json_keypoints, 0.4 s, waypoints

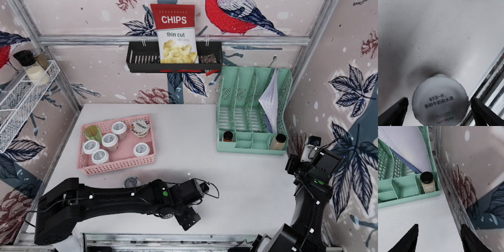R 301 -478 187, 77 -24 -59, -30 -95 0, 54. L 152 -61 72, 19 -30 -93, -84 -54 0, 84. Camera -110 -65 877, 64 0 -77, 1 -100 0
{"right": {"points": [208.4, -449.3, 257.2, 312.1, -442.9, 186.7, 289.8, -513.5, 186.3]}, "left": {"points": [128.9, -25.4, 184.3, 108.1, -89.5, 72.3, 195.4, -33.3, 72.0]}}

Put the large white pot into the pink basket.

{"right": {"points": [208.3, -448.7, 256.1, 312.5, -442.4, 186.0, 289.6, -514.0, 185.7]}, "left": {"points": [129.0, -25.2, 180.2, 107.5, -89.8, 68.2, 195.9, -32.9, 67.8]}}
